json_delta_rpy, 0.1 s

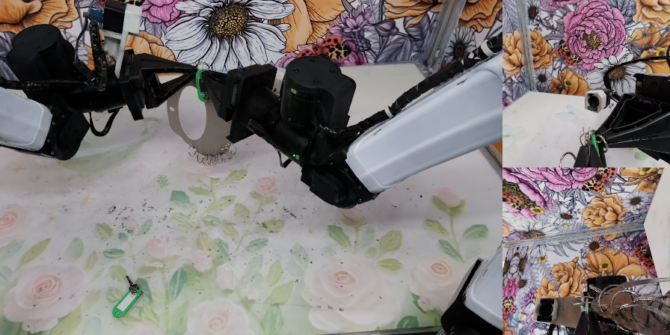R 328 -3 236, 74 67 9, -5 20 -98, 2. L 346 31 235, 13 -99 8, -99 -13 4, 3. Camera -137 -39 512, 71 -3 -71, -6 -100 -2

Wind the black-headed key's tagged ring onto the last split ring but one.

{"right": {"position": {"x": 0.0, "y": -2.5, "z": 9.4}, "rotation": {"roll": 0.6, "pitch": 0.1, "yaw": 0.3}, "grip": 0.00}, "left": {"position": {"x": -0.1, "y": -2.6, "z": 9.4}, "rotation": {"roll": -1.6, "pitch": -0.3, "yaw": 0.3}, "grip": 0.00}}
